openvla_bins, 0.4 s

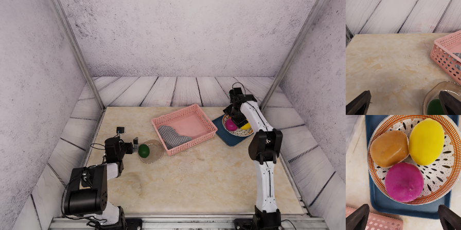R 365 31 1031, 16 41 90, 53 73 -43, 95. L -249 132 945, 10 -42 90, 99 4 -9, 95. Camera 907, 0 -67 -74

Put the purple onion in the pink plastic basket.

131 134 143 129 128 128 255 128 128 128 128 128 128 253
